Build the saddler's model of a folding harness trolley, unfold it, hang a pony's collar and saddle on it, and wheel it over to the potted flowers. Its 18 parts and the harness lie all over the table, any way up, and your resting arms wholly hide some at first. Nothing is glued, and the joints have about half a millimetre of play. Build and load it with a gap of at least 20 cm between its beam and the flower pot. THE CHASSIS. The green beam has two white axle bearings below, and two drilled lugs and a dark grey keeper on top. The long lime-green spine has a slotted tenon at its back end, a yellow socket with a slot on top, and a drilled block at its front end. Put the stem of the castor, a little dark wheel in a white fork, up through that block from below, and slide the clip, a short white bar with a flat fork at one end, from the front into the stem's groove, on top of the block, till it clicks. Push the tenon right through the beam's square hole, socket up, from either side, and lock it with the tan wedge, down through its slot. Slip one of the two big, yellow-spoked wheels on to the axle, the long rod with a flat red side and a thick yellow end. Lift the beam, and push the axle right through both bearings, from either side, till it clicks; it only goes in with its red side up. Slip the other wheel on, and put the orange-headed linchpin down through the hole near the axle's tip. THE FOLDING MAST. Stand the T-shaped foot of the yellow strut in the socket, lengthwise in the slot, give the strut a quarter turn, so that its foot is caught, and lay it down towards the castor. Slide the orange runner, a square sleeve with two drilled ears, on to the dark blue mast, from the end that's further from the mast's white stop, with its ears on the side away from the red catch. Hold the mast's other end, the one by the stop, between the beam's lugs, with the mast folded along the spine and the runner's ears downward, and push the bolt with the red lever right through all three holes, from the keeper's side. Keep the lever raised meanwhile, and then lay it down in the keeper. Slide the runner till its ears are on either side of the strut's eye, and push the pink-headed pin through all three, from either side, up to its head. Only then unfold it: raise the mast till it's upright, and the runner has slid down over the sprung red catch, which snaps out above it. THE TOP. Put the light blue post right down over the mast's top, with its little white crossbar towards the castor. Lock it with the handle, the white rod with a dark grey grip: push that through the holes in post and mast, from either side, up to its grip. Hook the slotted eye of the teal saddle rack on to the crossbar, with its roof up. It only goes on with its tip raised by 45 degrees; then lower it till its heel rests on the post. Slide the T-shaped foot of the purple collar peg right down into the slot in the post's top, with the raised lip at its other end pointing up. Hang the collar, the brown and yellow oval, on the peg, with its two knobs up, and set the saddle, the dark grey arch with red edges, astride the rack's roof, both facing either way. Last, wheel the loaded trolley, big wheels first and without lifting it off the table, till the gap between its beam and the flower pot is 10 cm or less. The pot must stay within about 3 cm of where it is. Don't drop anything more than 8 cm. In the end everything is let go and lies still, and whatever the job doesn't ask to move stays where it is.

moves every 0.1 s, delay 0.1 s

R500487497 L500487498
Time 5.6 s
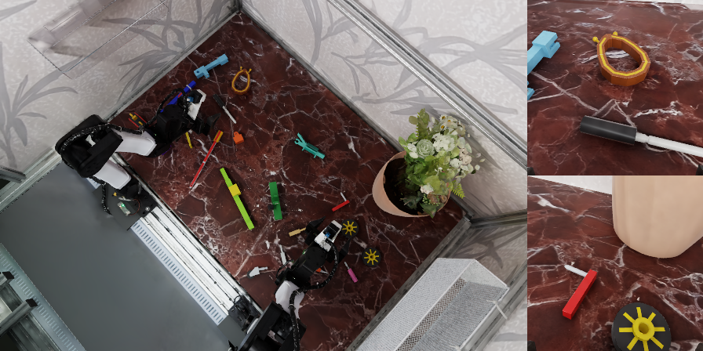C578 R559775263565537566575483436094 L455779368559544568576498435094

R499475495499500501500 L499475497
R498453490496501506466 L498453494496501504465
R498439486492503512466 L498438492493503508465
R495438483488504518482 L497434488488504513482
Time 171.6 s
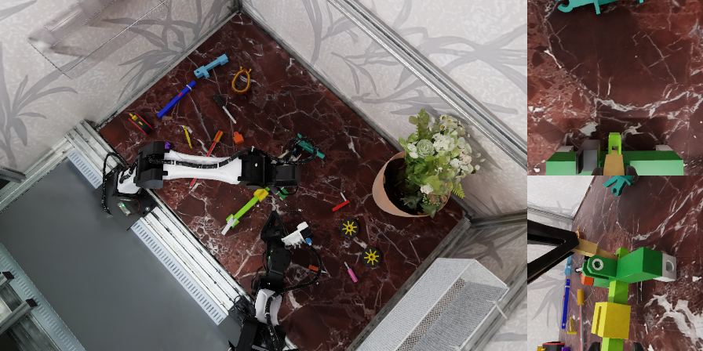C578 R510773275501533595533589469017 L514770306530591527568499427011

L500502501
L500502501
L500501501
L500501501
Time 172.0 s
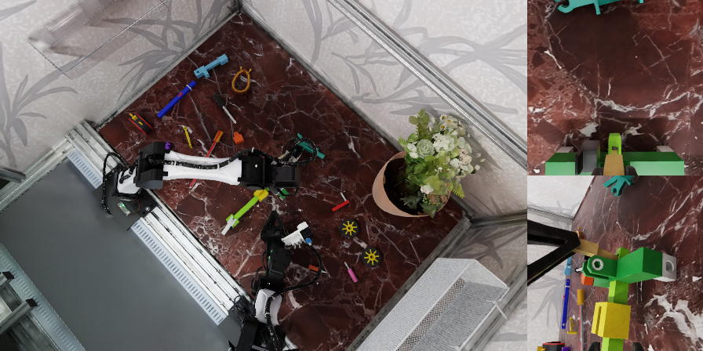C578 R510773275501533595533589469017 L514770306530591528568500427011

L500502501
L500502501
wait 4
L500501500
L501500500
L501503500
L500506499
L500506499
L500508499
L499510498
L499511498
L498511498
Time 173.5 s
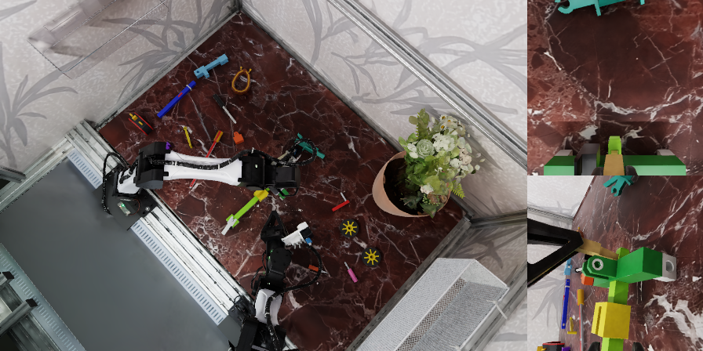C578 R510773275501533595533589469017 L514772306531591528568500427011

L499508498
L499505498
L500504499
L500504499
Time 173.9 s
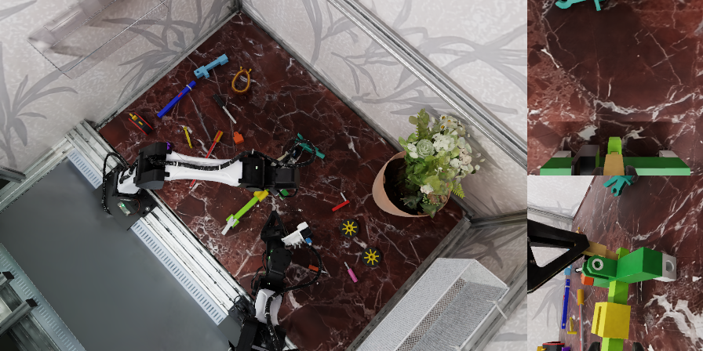C578 R510773275501533595533589469017 L514773306531591528568500427011

L500503499
L500503499
L500503499
L500503499
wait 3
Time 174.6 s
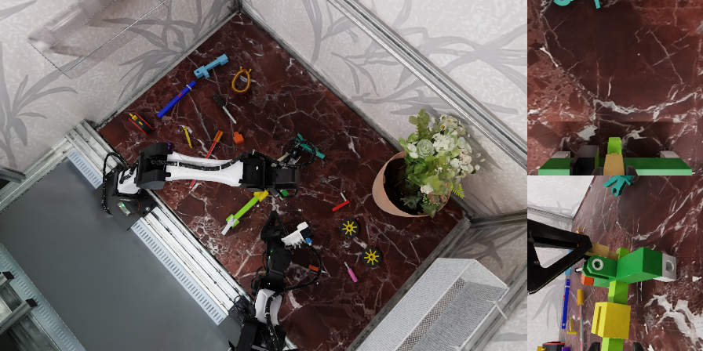C578 R510773275501533595533589469017 L514774306530591528568500427011

hold
hold
L500500500
L500500500500500500521
L500500500500500500521
L500500500500500500518
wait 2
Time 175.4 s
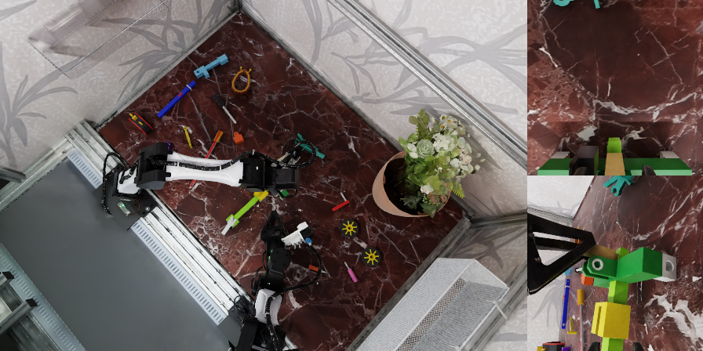C578 R510773275501533595533589469017 L514774306530591528568500427031

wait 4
L498495499
L497491497
L496487496
L494483495
L494478495
L495473495
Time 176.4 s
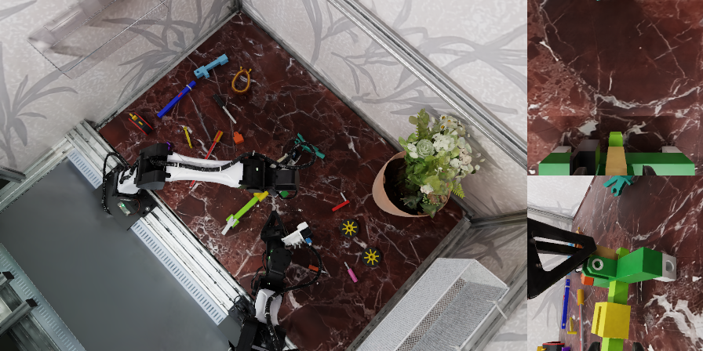C578 R510773275501533595533589469017 L512774305528592528568502427031

L498473497
L500473498500500496500
L501475499500500496500
L501475500500499496500
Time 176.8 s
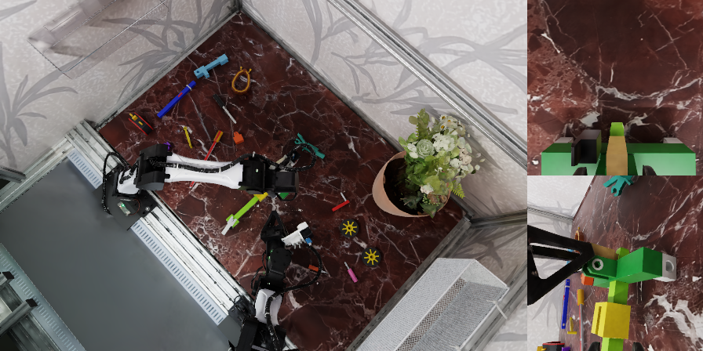C578 R510773275501533595533589469017 L511774304526592528568503427031

L502475500500500495500
L502476500500500495500
L501479500500500496500
L501483500500500496500
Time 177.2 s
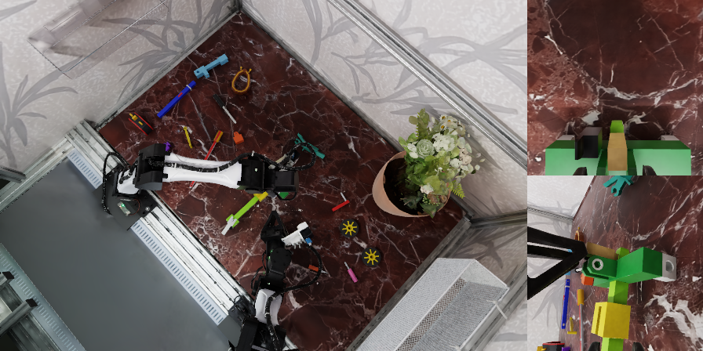C578 R510773275501533595533589469017 L511771304528592528568502427031

L501490500
hold
L500504500
L500505500
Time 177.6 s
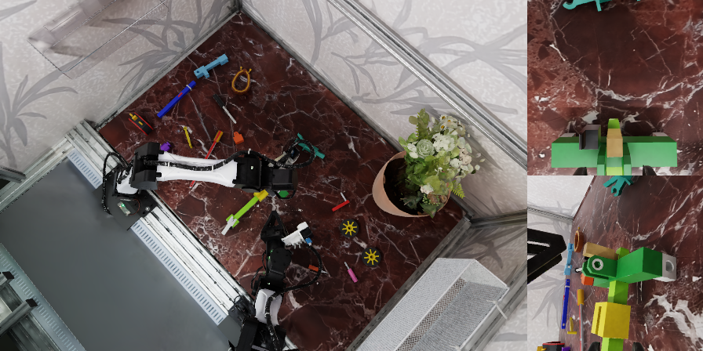C578 R510773275501533595533589469017 L512767304531591528568499427031

L499505500
L499505500
L500505500
L499504500
L500504500
L500504500
L500503500
L500503500
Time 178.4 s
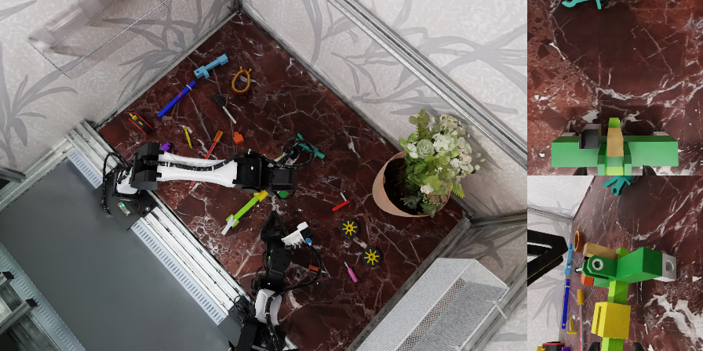C578 R510773275501533595533589469017 L511767304530591528568500427031

L500502500
hold
hold
R495491500498500497500 L492491505
R490483500495500494500 L484482509
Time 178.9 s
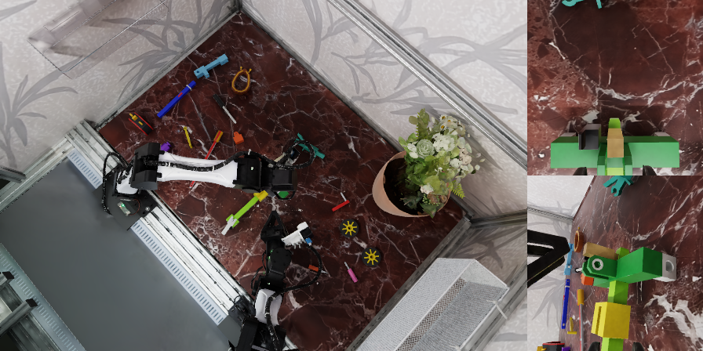C578 R510773275502533594533589468017 L511768304530591528568500427031

R482477506493500490517 L473476515498496500500
R476480513490500488517 L465468519496493498500
R475491514486502488509 L461467523495490497500
R475501514484504487500 L459473524493488498500
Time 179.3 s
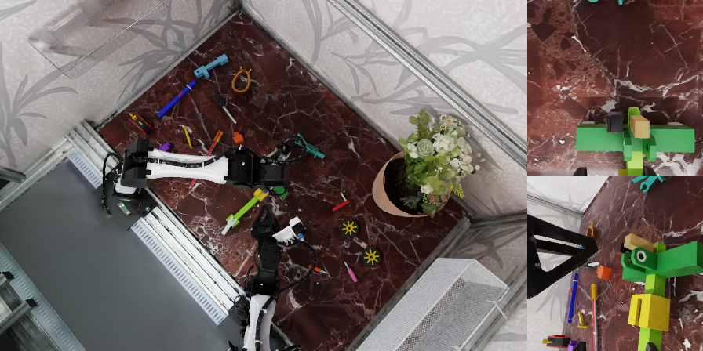C578 R502763278501533594541586469033 L504763307530591529571499429031

R476503515485505485500 L459479521491487498500
R475501518486504484500 L458484519490487499500
R487504513489505487500 L469489512492491499500
R487506514490505487500 L470488512492491498500
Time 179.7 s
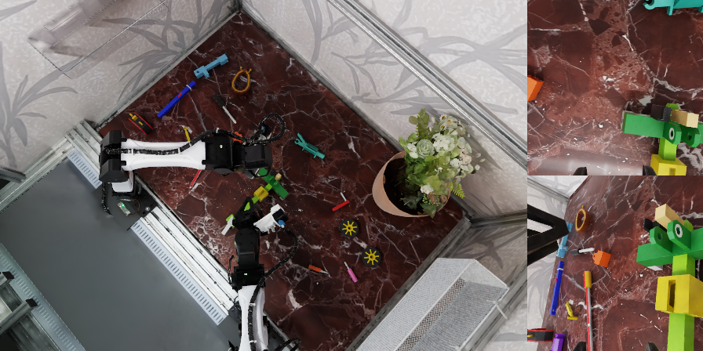C578 R491761284504544590551577461033 L493756315528592528580494440031

R483507516491504486500 L468488513491490497500
R473506523491502484500 L461487518490487497500
R481502518494502487500 L470487513492490497500
R483503517494502487500 L470487511492491497500
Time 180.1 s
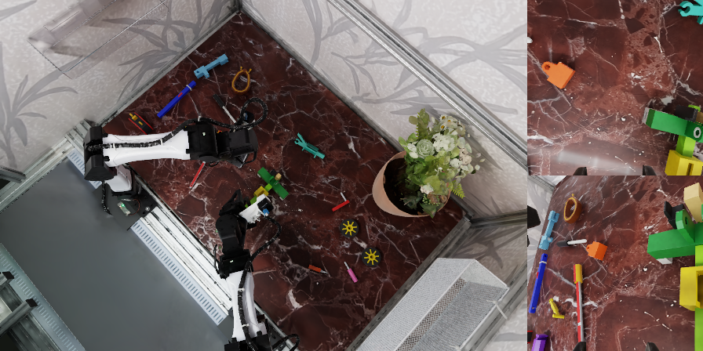C578 R483763289509550586559567455033 L483753322528592526586488450031

R482505518494502485500 L468490511492491497500
R472507524493501483500 L461490515491489497500
R479506517495501487500 L469490512493491497500
R482508516495501486500 L470489511493491496500
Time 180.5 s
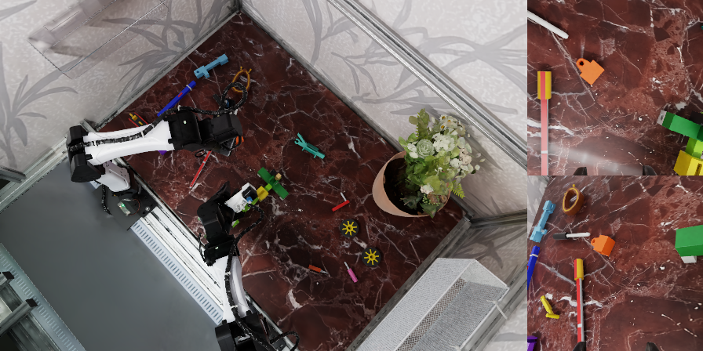C578 R475763296514553584566557452033 L474750327528593525591483461031

R482510517494501485500 L469492511492491496500
R473512524494500483500 L462492515491489496500
R479510517495500486500 L471492511493491497500
R482512514495500485500 L471491509493492496500
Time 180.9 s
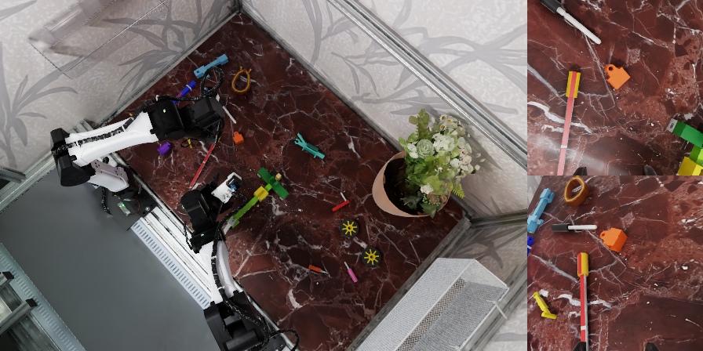C578 R467766302519554582573548451033 L464747334529592525594477474031

R483514515495500483500 L470493510492492495500
R476516522495499482500 L462493514492490495500
R481515515496499485500 L471493509494493496500
R483517513496499484500 L474493507494495495500
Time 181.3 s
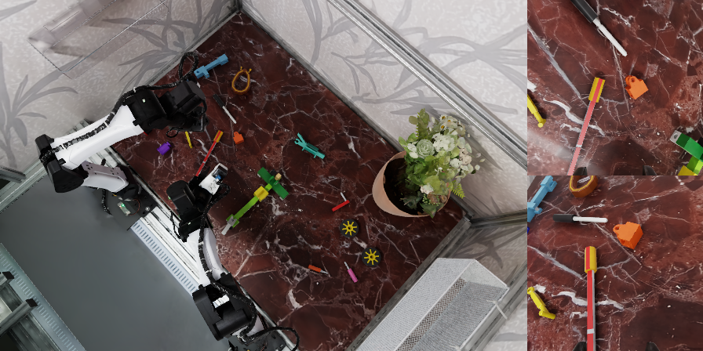C578 R460769308524555580579537451033 L454744340530592525595472488031

R484517514496500483500 L473496508494495495500
R480518518496499482500 L469496512493494495500
R484516513496499485500 L476495507495496495500
R489517509496499485500 L484497502496501496500
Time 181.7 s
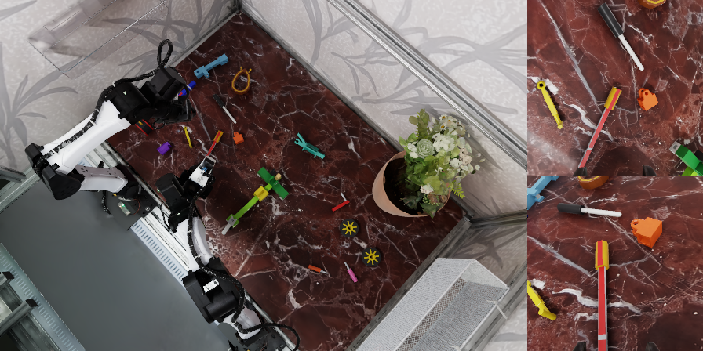C578 R454774314529554579584526452033 L445743346532591526594467500031

R492516508497500486500 L488499499497503498500
R491517509498500486500 L488500500497504498500
R491517507497499487500 L489500500498504499500
R492515505497499488500 L491499498498504498500
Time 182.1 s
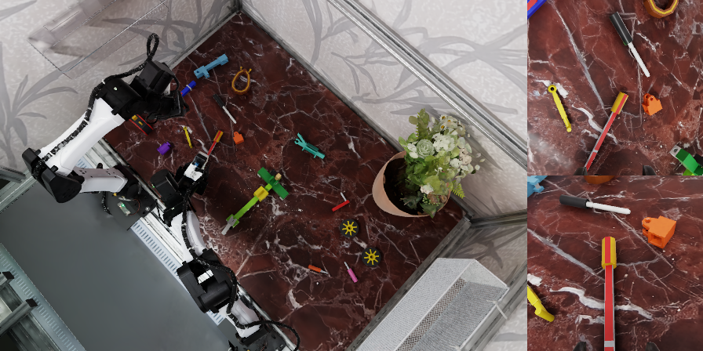C578 R452777317533552579587517453033 L441742349533591525594466503031

R494511504498500490500 L493499497498504498500
R495510504499500490500 L496498495498504498500
R496511503499500490500 L498499494498504499500
R496513504498499489500 L500499494498504499500
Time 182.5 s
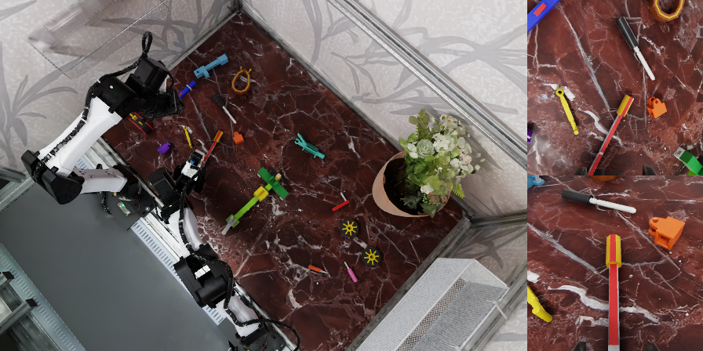C578 R450779319535551579588510454033 L438743350533591525594466502031

R495513504499499490500 L500498494498504499500
R495509504500499492500 L500498494498503499500
R495506502501500494500 L500498495498503498500
R495504502501501496500 L500498496499502498500
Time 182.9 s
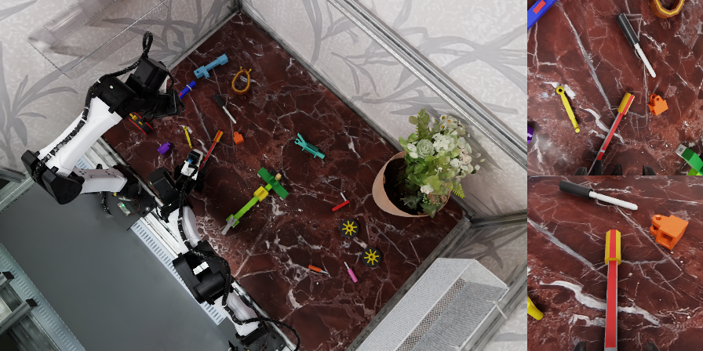C578 R450782320537550578589503455033 L438743349533591524594466501031

R495503501501501497500 L500497498
R495504501500501497500 L500498498
R496506500500501497500
R497506499
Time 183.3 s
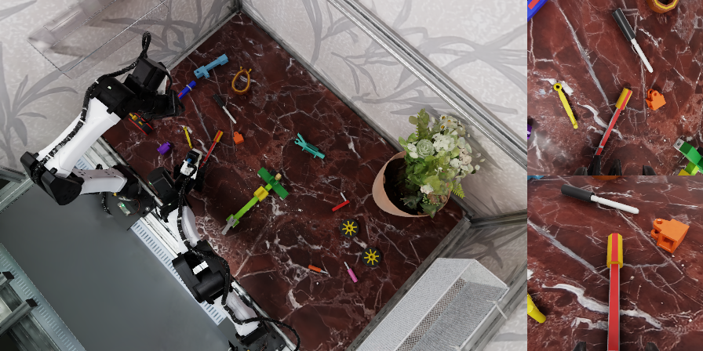C578 R450782320538549579589503455033 L438742348535591523593464500031

R499505498
hold
hold
hold
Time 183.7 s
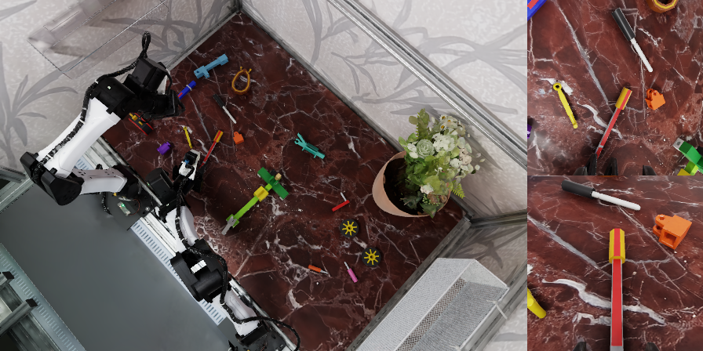C578 R449783320539548578589501455033 L438742348535591523593464500031

hold
hold
hold
R506505510
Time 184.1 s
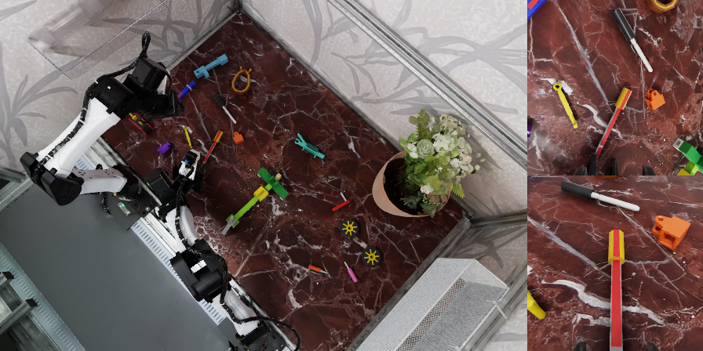C578 R449783320539548578589501455033 L438742348535591523593464500031

R511509517
R512510518
R513510519
R510507519
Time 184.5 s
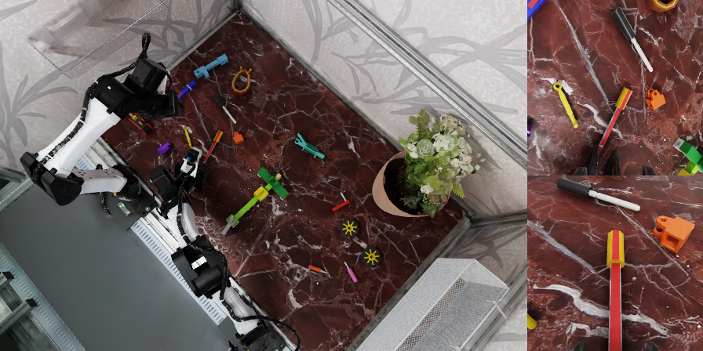C578 R451786323541548578589499454033 L438742348535591522593464500031

R506505519
R503504515501499502500
R503504513
R502504512
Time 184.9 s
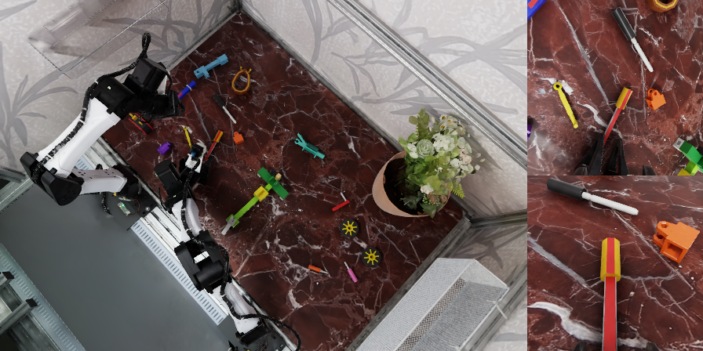C578 R453787327541548577589498454033 L438742348535591522593464500031

R504505511
R506505511
R506505511501499503500
R505505512501498503500
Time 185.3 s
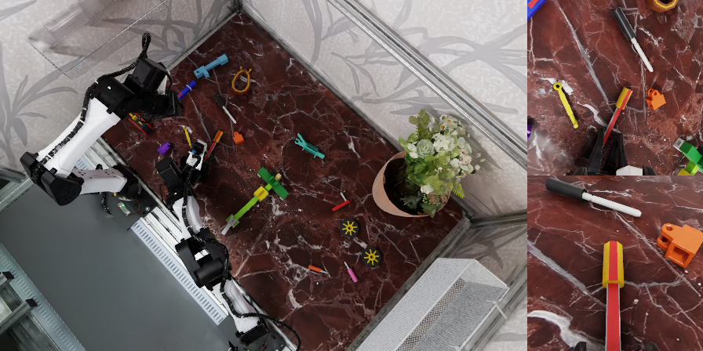C578 R454789329542548577588498453033 L438742348535591522593464500031

R503503510501498503500
R501501508501498503500
R500500506501498503500
R499499506501498503500
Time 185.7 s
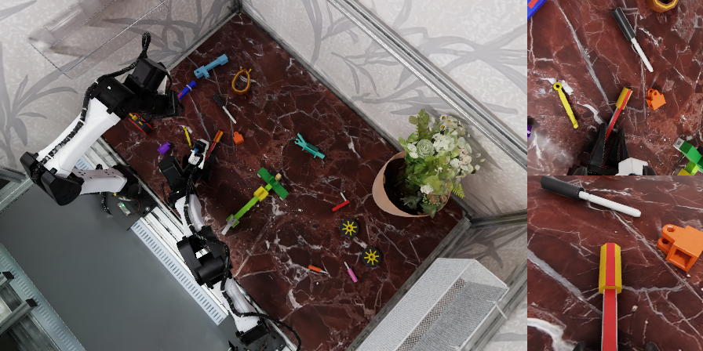C578 R455790330542548577589498454033 L438742348535591522593464500031

R500500506501499503500
R500499506501499503500
R501500504501499503500
R501501502
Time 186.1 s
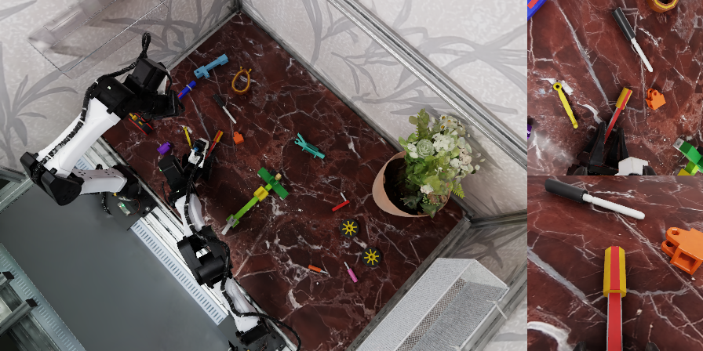C578 R455789331540548578589499454033 L438742348535591522593464500031

hold
R500502499
R500502498
R501502498
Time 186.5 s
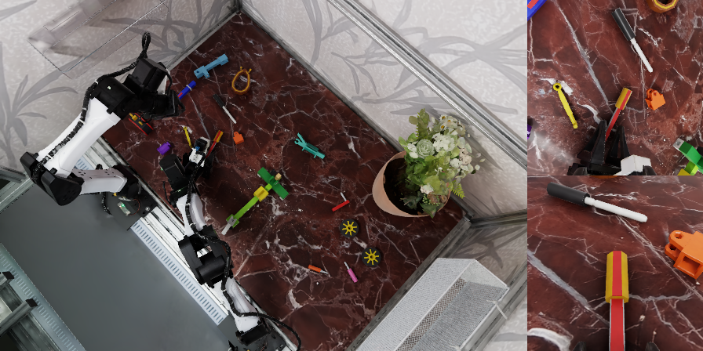C578 R455789332539548578589501455033 L438742348535591523593464500031

R501502498
R501502498
R501502498
R501502498
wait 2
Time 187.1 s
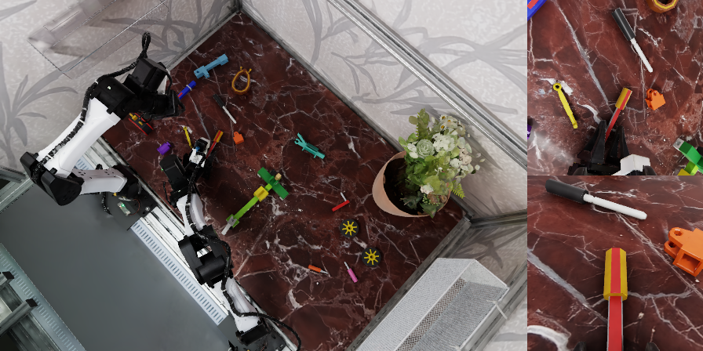C578 R455790332539549578589501455033 L438742348535591523593464500031

hold
R500499500500500500467
R500499500500500500467
R500499500500500500487
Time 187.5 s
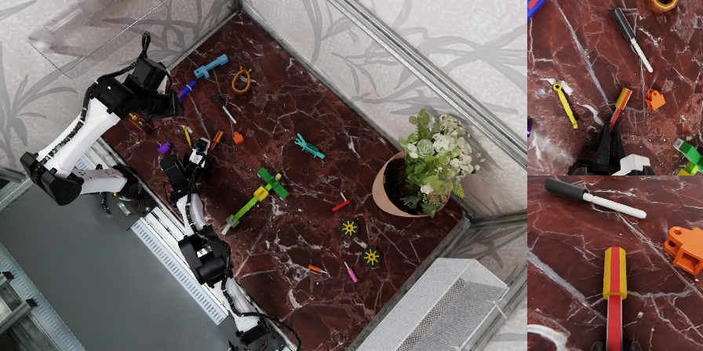C578 R455790332539549578589501455011 L438742348535591523593464500031

R500499500500500500492
R500499500500500500492
R500499500500500500492
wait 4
R500493500
R500487500
R500482500499499500492
R501477500498499500492
R503472497493495500492 L500497499500505500500
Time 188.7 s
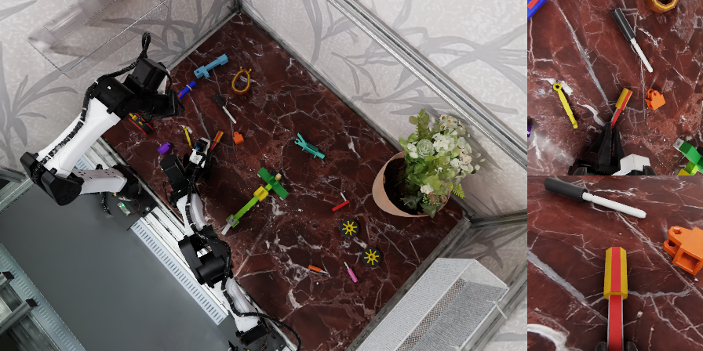C578 R456790331539549578589500455009 L438742348535591523593464500031

R505467495490492500492 L501494498500509500500
R512460490487487501492 L504490495500516499500
R518455486485485502492 L507487491500521499500
R522456479484483503492 L512486488500525498500
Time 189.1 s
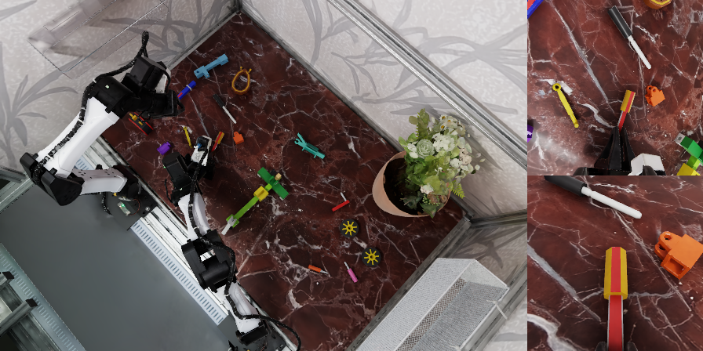C578 R458785329534558574592495461009 L438741348537591521593463493031

R522459476485481503492 L514489485500527499500
R515472477487483503492 L512492486500522499500
R513476476488483503492 L513493485500522499500
R514476475489482504492 L514492484500522499500
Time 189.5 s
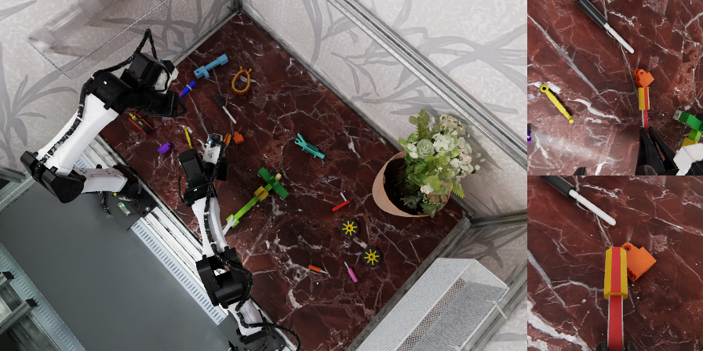C578 R467774323523569569596493475009 L441738345542590514589462475031

R514475474490482504492 L515492485500521498500
R519468474493482506492 L516492485500521498500
R519464474495481507492 L516493484500521497500
R517467472495481507492 L517493483500521497500
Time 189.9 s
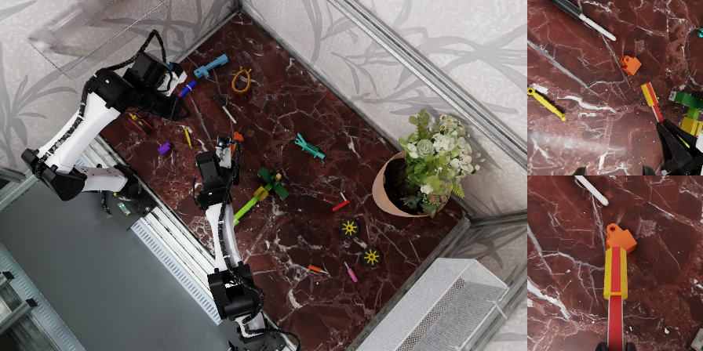C578 R474769316511576564599496489009 L445736342546589507583461460031

R517467471496480508492 L518493483500520497500
R516469470497480508492 L518492483500520497500
R516470468498479509492 L519492484501520496500
R516469468500479510492 L519493483501521496500
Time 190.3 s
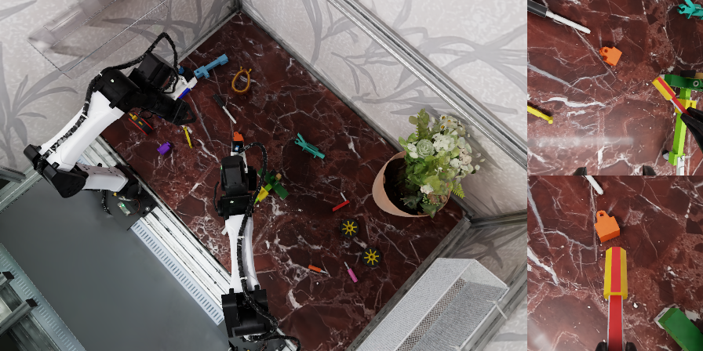C578 R484760308497580560600502502009 L450735338549587500573459446031

R515468467502479510492 L519493483501521496500
R514469467503479510492 L519493483500521495500
R513469467505478511492 L520492482500521495500
R512469467507478512492 L520492481500521494500
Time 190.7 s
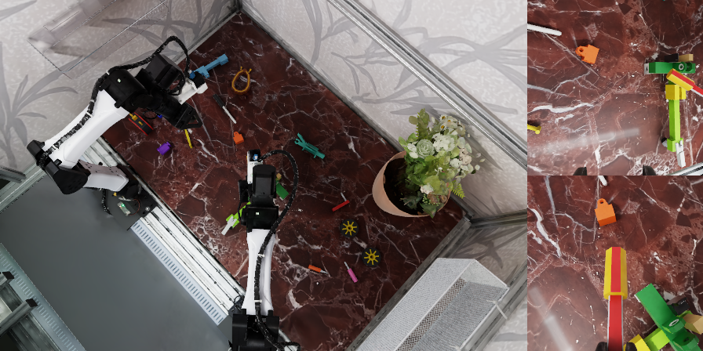C578 R494753299482578559598511516009 L455733334551586492561457433031

R510471468508479512492 L520492481501520494500
R509470467511479512492 L521493481501521494500
R508468467513479512492 L523492480501522493500
R504471471513481511492 L521492483501520493500
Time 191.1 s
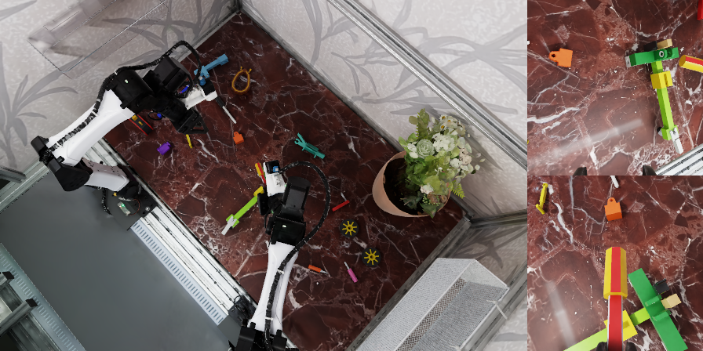C578 R503747291467572561594519529009 L460732330553583484547456423031

R504470471516481512492 L522492481501521492500
R504469470519481513492 L525491479501523491500
R504471471522482513492 L530491476501526489500
R503471474524483513492 L532491475502527488500
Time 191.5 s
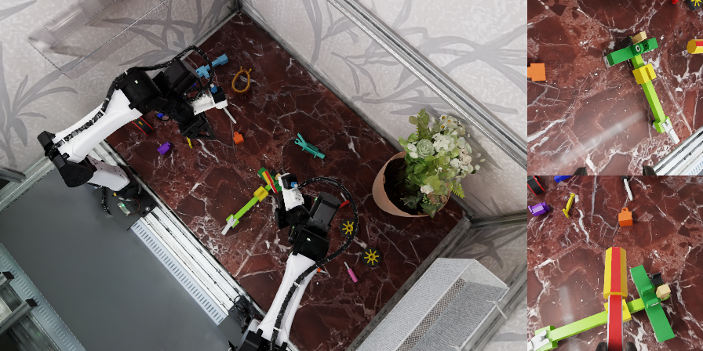C578 R511742283454561564588523541009 L466731325554581475529455416031

R493475481524485511492 L531491475502527487500
R489478487522487510492 L532489475502527485500
R487481492517490507492 L532489475502527484500
R489479496514492504492 L532490475502527484500
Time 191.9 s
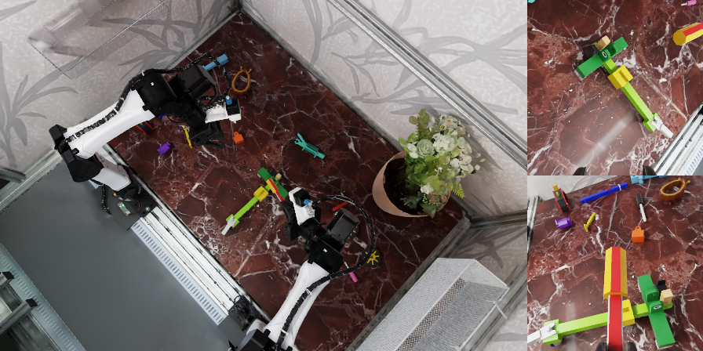C578 R514740278443546568582524552009 L474730318553576464504455411031

R491479497511494503492 L532490475501526484500
R492482497508496503492 L532490475501526483500
R493484497506497503492 L531490475501526483500
R493485496506497502492 L530491475501526482500
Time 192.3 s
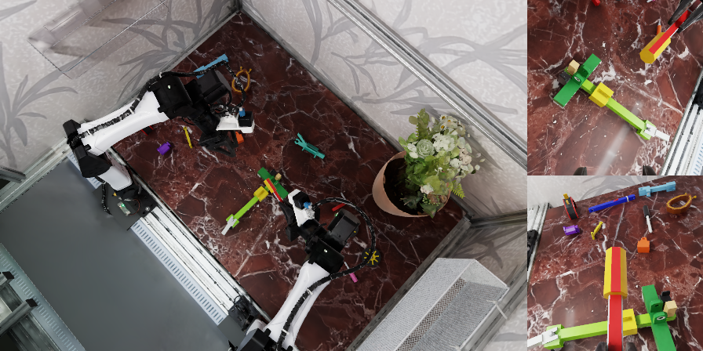C578 R513739278440542569580521556009 L482729312553572454481457412031

R494487496505498502492 L529491475500526481500
R496491497503498502492 L527492475500525481500
R498497499 L520492481499519485500
L517492482499518486500
